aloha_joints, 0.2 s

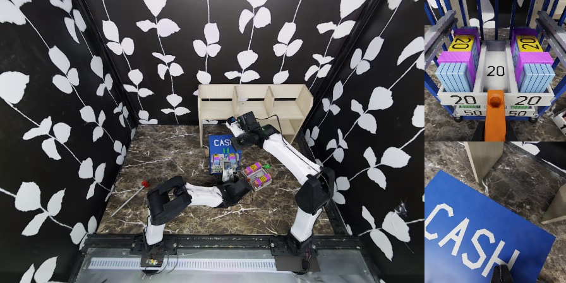R joints 32 106 102 -50 -2 -4, 413 -51 221, 49 34 -80, 57 -82 0, 2. L joints -66 109 62 0 -61 -43, 310 -14 103, 92 7 -38, 8 -100 0, 16. Camera -134 55 883, 64 0 -77, 1 -100 1
[-1.149, 1.906, 1.074, 0.003, -1.058, -0.758, 0.17, 0.554, 1.842, 1.787, -0.872, -0.040, -0.072, 0.02]

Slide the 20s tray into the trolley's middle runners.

[-1.129, 1.909, 1.078, 0.039, -1.030, -0.716, 0.00, 0.551, 1.850, 1.792, -0.896, -0.038, -0.067, 0.03]
